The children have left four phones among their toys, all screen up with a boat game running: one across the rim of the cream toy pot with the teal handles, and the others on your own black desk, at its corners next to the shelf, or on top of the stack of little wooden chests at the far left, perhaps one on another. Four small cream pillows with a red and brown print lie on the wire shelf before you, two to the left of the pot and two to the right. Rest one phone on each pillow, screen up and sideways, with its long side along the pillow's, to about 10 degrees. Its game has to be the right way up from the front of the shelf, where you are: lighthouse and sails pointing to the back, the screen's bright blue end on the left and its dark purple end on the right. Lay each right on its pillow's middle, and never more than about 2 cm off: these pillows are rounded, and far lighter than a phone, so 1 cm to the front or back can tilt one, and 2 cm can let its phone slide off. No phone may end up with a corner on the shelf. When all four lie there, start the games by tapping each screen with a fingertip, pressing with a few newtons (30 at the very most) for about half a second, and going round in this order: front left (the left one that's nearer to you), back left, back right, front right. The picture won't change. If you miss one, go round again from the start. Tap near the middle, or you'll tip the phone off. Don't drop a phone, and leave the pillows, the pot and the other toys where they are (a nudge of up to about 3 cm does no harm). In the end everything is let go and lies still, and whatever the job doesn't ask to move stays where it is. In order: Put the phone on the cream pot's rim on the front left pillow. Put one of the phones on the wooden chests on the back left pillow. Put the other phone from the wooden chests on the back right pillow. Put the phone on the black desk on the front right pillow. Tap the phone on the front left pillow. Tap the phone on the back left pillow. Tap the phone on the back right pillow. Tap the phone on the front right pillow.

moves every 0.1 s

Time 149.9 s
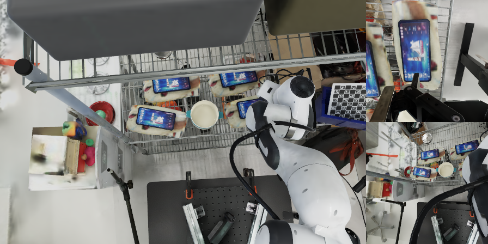C579 R580783310501600500518500402089e560655211

R494497489
R495497491
R496496492
R496495493
R498495495
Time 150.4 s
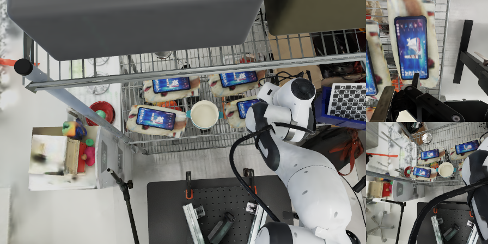C579 R578783308500600500517500402089e560654210

R498496497
R499498498
hold
hold
R501501501
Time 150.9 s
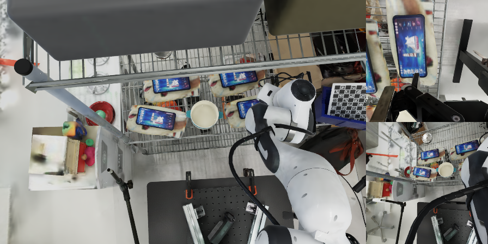C579 R578782307499600500517500401089e559653209

R501501502
R501501502
R500501502
R500501502
R500501502
R500501502
R500501502
R500501502
R500501502
R500501502
R500501502
R500501502
R500501502
R500501502
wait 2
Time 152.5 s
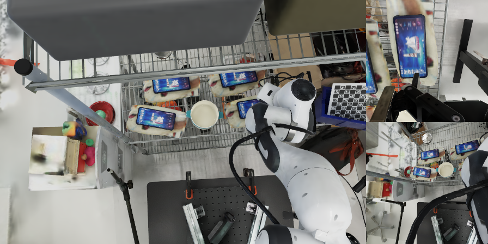C579 R578782307499600500517500401089e559654209

done
